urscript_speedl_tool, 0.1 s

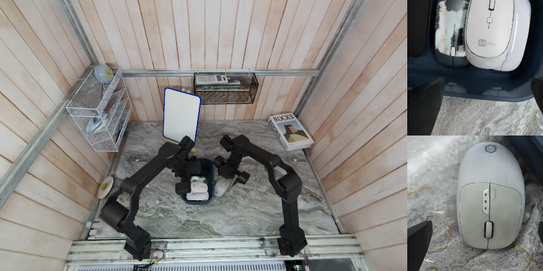R 116 838 405, -21 94 -27, -79 0 62, 79. L -80 767 370, 18 98 2, 11 0 -99, 67. Camera 901, 0 77 64, 100 0 0

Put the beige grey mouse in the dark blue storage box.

speedl(in_tool([0.005, 0.010, 0.119, 0.00, 0.00, 0.00]), a=5) # right
rq_move(21) # right
speedl(in_tool([-0.234, -0.065, -0.055, 0.16, 0.02, -0.74]), a=5) # left
rq_move(20) # left
